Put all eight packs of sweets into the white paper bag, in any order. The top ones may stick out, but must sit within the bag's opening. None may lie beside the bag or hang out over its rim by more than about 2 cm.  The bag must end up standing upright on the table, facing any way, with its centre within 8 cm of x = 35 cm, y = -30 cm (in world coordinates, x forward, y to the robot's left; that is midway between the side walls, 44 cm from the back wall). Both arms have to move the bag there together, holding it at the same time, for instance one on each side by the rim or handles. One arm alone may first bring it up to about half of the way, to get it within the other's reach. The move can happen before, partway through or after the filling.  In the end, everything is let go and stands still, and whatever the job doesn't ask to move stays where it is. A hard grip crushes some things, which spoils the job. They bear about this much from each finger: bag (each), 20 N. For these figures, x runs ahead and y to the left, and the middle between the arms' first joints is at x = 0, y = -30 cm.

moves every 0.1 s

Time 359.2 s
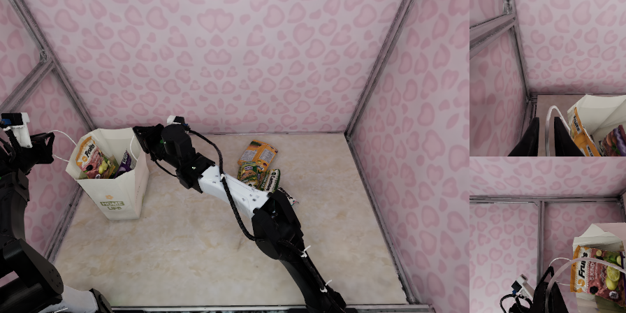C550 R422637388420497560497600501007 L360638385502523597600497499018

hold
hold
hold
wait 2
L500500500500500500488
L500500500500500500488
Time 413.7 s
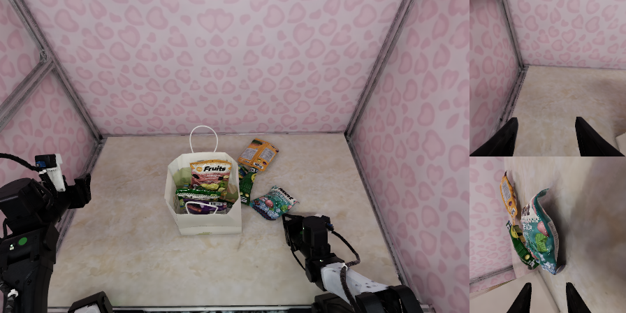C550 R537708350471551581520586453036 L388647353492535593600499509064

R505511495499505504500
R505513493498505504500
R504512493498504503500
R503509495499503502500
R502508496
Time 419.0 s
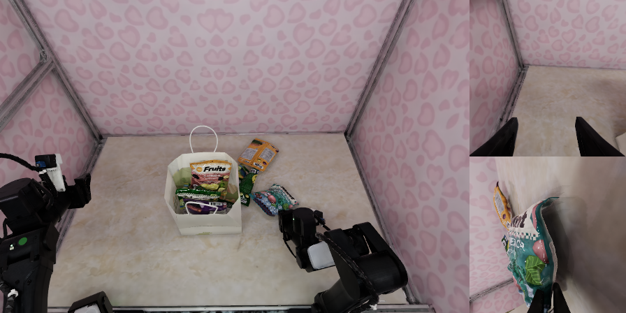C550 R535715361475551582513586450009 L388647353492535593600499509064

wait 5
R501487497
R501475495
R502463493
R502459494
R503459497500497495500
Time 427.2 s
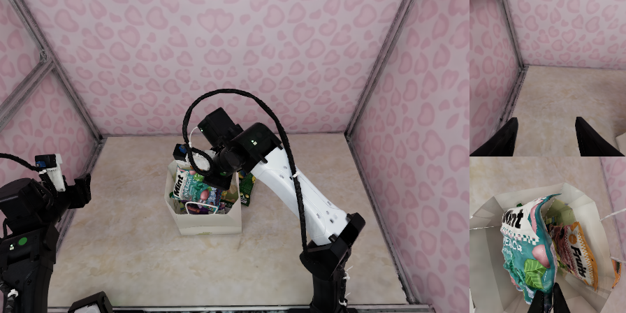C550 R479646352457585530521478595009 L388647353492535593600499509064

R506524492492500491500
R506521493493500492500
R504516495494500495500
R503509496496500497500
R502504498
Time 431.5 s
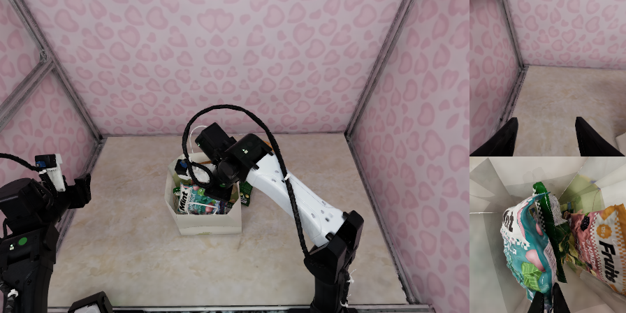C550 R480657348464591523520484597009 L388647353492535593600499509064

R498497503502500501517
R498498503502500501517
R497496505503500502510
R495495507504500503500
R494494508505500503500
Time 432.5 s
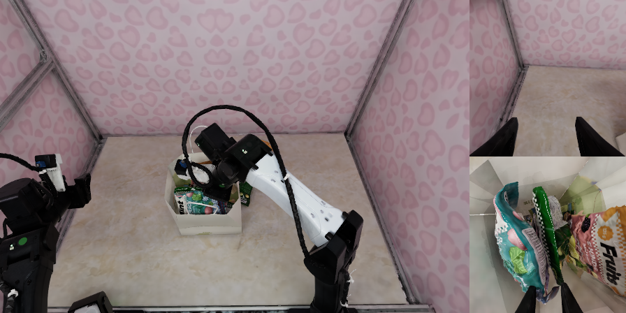C550 R480658348463590522520484597025 L388647353492535593600499509064

R501497501
R501497501
R501498500
R501498500
R501498500
R501498500
R501498500
R501498500
R501498500
R500498499
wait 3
R502484502499500502511
R504470503499499503511
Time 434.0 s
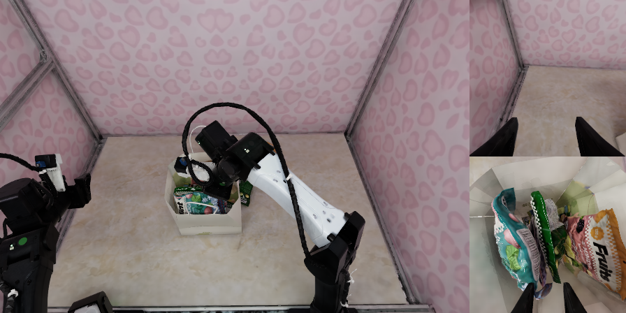C550 R480652349461588526521481596033 L388647353492535593600499509064

R508462505496502509505
R513474505491504512500
R517499509485509511500
R515509512484513511500
R514509514485516513500
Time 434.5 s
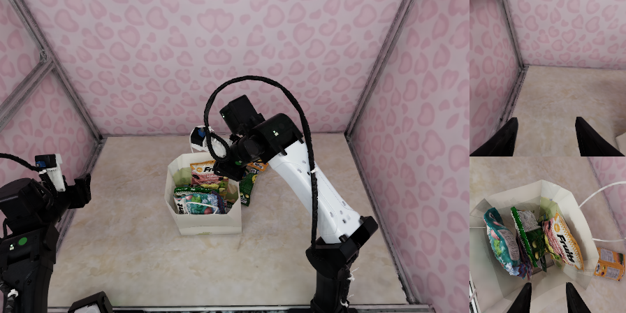C550 R487641356451582529535488593035 L388647353492535593600499509064

R513505517487517516500
R514502521489518518500
R514501523490519519500
R513501524490519519500
R513501524490518519500
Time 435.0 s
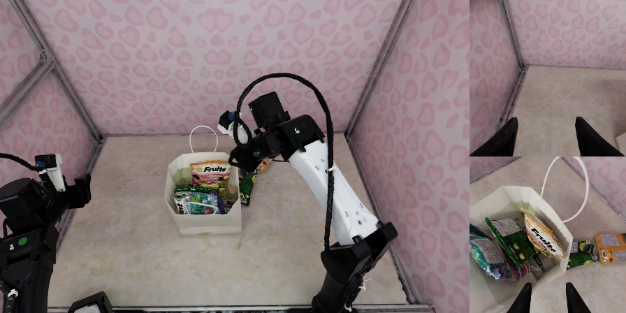C550 R498641364445576536559505581035 L388647353492535593600499509064

R514501525491518519500
R515503525491518520500
R516505525491518520500
R516506526491518520500
R515510527491518520500
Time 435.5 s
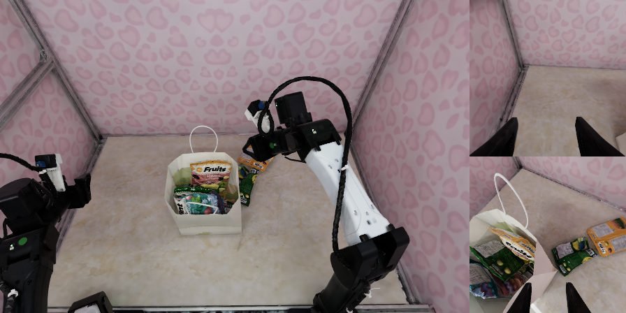C550 R508643374442568545576524561035 L388647353492535593600499509064

R514515527490517520500
R513521527490517519500
R513524528490518519500
R511527528491518519500
R510529529491518519500
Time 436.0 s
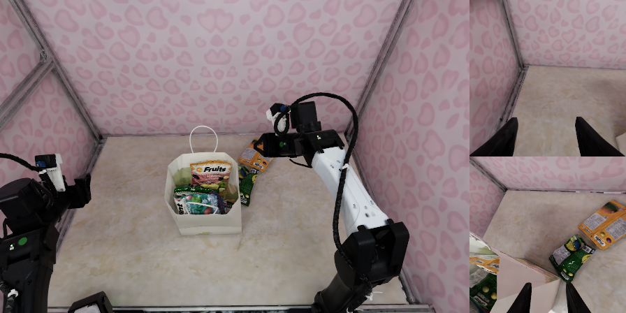C550 R516653383443563552582545536035 L388647353492535593600499509064

R505519521494512515500
R504520522495512515500
R504528523494513516500
R503530519493511513500
R504535520492512514500
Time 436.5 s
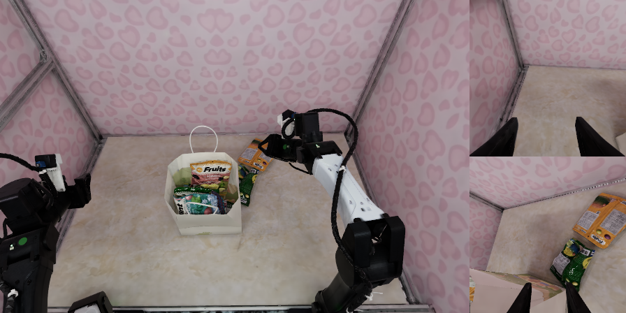C550 R520660389443558559579559518035 L388647353492535593600499509064

R504537524493513515500
R504539521493511513500
R506545522491512513500
R507545523491514514500
R506538519493512512500
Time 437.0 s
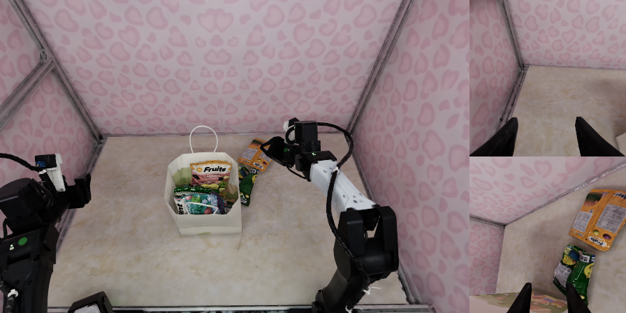C550 R522671396445554564571570502035 L388647353492535593600499509064

R509543519492514513500
R511545520492516514500
R509539517494513511500
R511544517493514512500
R512546517493515514500
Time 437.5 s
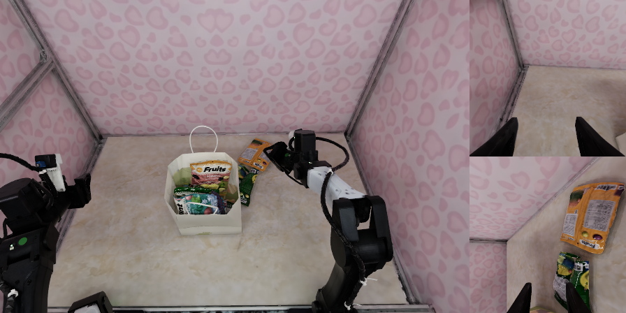C550 R525682401449551569560579486035 L388647353492535593600499509064

R511539514494513512500
R513545513493514513500
R513546513493516514500
R511539510494513511500
R511543509493513511500
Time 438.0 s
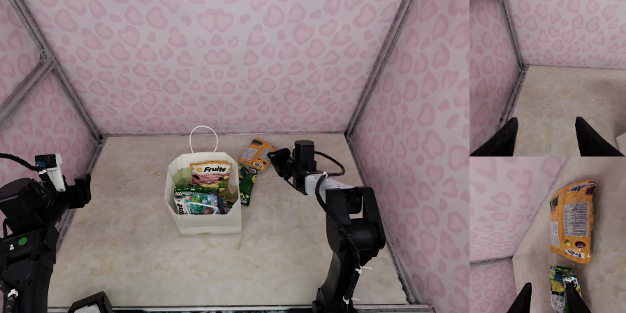C550 R529693405454549574544585472035 L388647353492535593600499509064

R511539508495513511500
R511540507495513511500
R509537503495510509500
R509533502495509508500
R508529502496508507500
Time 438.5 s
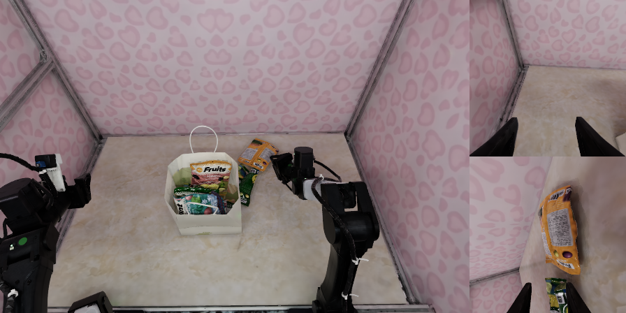C550 R532700408458546578531588465035 L388647353492535593600499509064

R508530501496507506500
R507533499495507506500
R506532498495506505500
R506531498495505505500
R506530498495505504500
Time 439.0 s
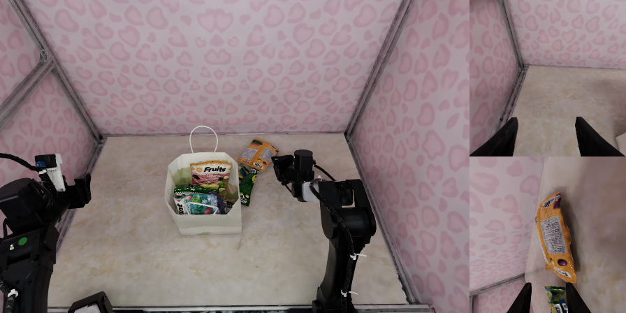C550 R533704409460544580523590462035 L388647353492535593600499509064

R506531497495505504500
R505529496495504503500
R504527495495503502500
R504525495495502501500
R503524494496502501500
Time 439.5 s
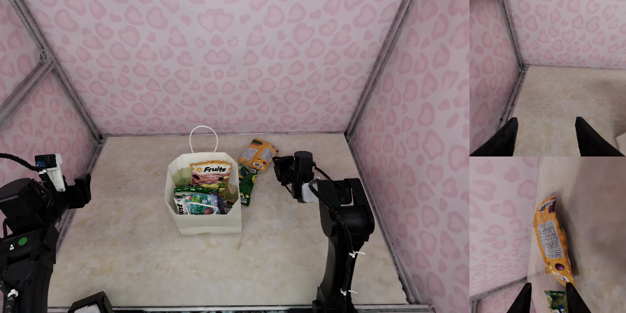C550 R534705410461544581520590461035 L388647353492535593600499509064

R503524494496501501500
R503525494495501501500
R502522494495501500500
R501512496
R500503498
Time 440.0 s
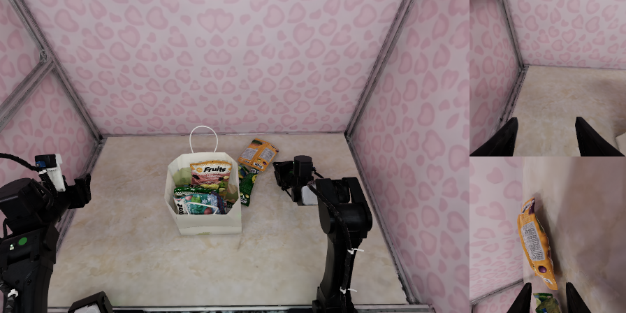C550 R535711408462547580519588457035 L388647353492535593600499509064

R499500500
hold
R497504504
R496508508
R495511511
R494508515
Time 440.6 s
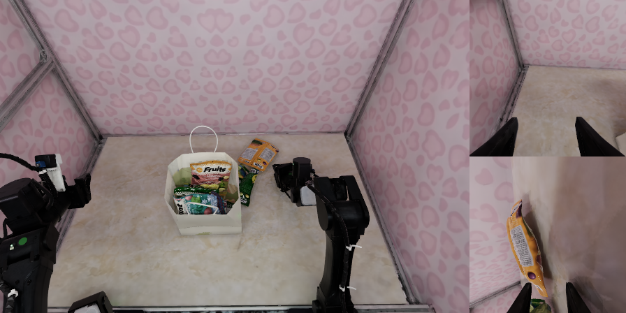C550 R535716409463549579519587454035 L388647353492535593600499509064

R491500522503500501500
R488496524504500501500
R488497522
R489498518
R491498515
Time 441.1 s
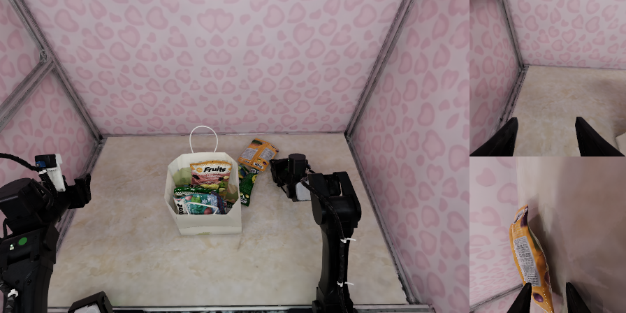C550 R532717416463546581518589458035 L388647353492535593600499509064

R492498513
R492498511
R492499511
R491500510
R492500509
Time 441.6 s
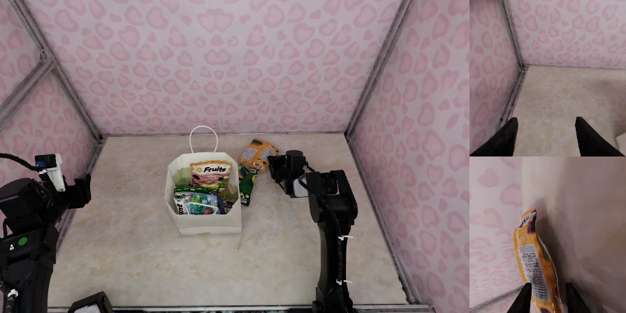C550 R531716420463545581517589458035 L388647353492535593600499509064

R493500506
R495500504
R496500503
R496500503
R496499503
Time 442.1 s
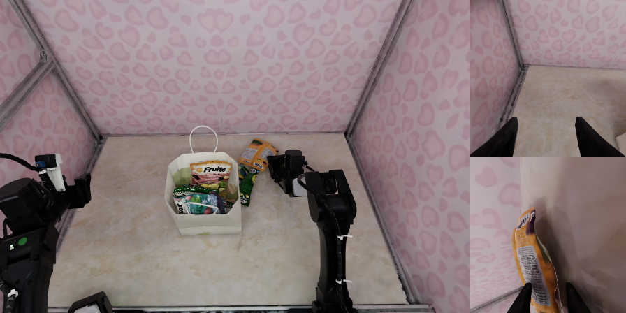C550 R530717421463546581517589458035 L388647353492535593600499509064

R496498503
R496499502
R497500501
R498501500
hold
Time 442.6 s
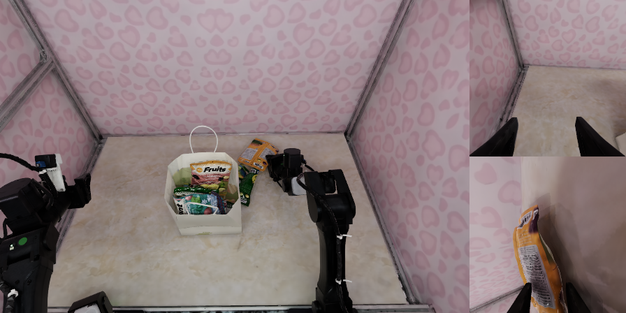C550 R529716422463546580518589457035 L388647353492535593600499509064

hold
hold
R500500500500500500495
R500500500500500500495
R500500500500500500494
R500500500500500500494
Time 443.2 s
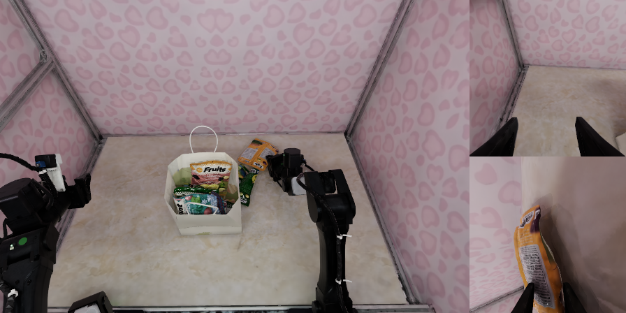C550 R529716422463546581518589457029 L388647353492535593600499509064

R500500500500500500494
R500500500500500500494
R500499500500499500494
R500498500501499500494
R500498501501499500494
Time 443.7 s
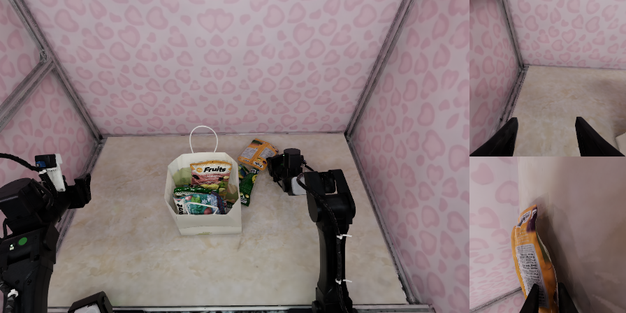C550 R529717421463547580518588456018 L388647353492535593600499509064

R500498501501500500494
R500497501501500500494
R500498501501500500494
R500497501501500500495
R500498501
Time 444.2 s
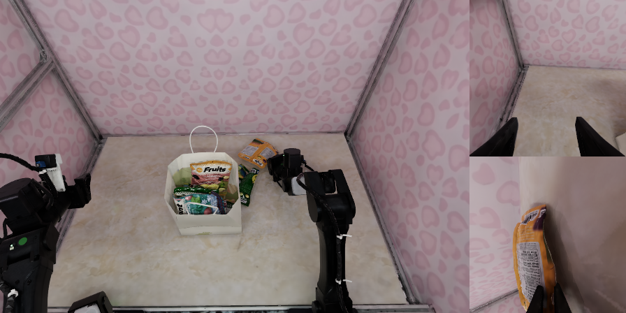C550 R529717421463547580518588457011 L388647353492535593600499509064

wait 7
R502487502
R505476505
R507462506
R507449506
R505434502504496497500
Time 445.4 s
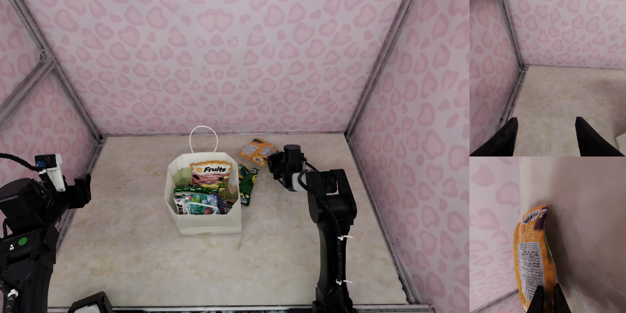C550 R530714422463551578519586453010 L388647353492535593600499509064

R503422501508493494500
R498419496511489491500
R494422491512487489500
R494444491510489492500
R496463493507493495500
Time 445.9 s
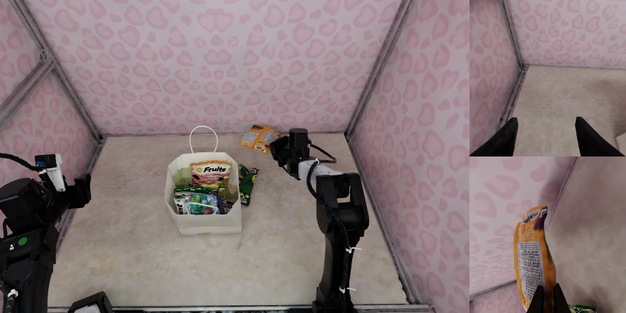C550 R530693422461548579532587463010 L388647353492535593600499509064

R497476495504496498500
R498480497503497499500
R499477498504498500500
R500474500506498501500
R499474501506498501500
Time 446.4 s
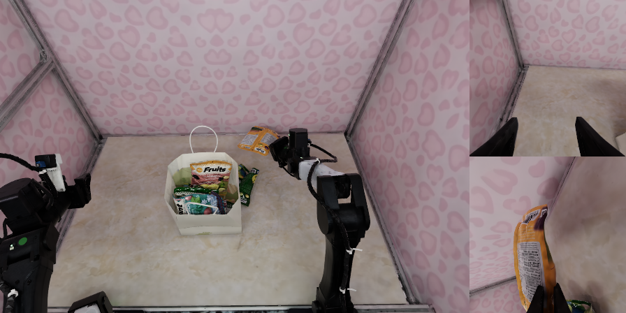C550 R530693420460549577534586462010 L388647353492535593600499509064

R499476501506499501500
R498485501504499501500
R499494502
hold
R500501502
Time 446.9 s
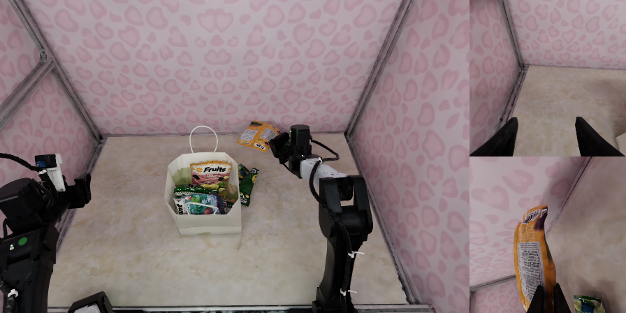C550 R529687420458546578534588466010 L388647353492535593600499509064

R500502502
R500502501
R500503501
R501503501
R500504500
